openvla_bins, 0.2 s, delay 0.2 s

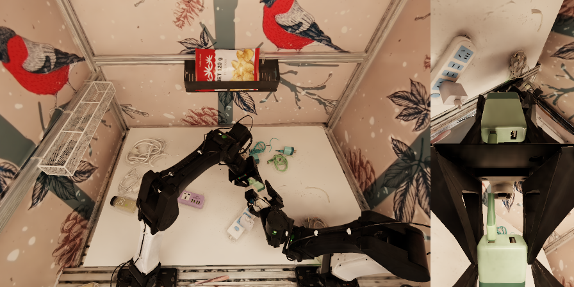R 163 159 781, -12 -71 69, 78 -50 -38, 58. L 140 140 768, 62 65 43, 78 -49 -38, 41. Camera 882, -1 -64 -77

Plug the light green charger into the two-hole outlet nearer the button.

138 147 111 127 125 135 156 128 128 128 129 128 128 0
